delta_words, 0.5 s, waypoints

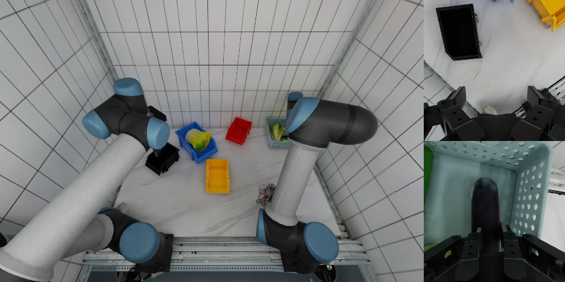R 508 838 750, 23 96 -16, 12 -19 -97, 22. L -258 578 458, -2 100 -2, 76 0 -65, 85. Camera 898, 0 76 65, 100 1 0

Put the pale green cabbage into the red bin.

R right 15 up 27 near 5 tipaway 0 close 22 L right 0
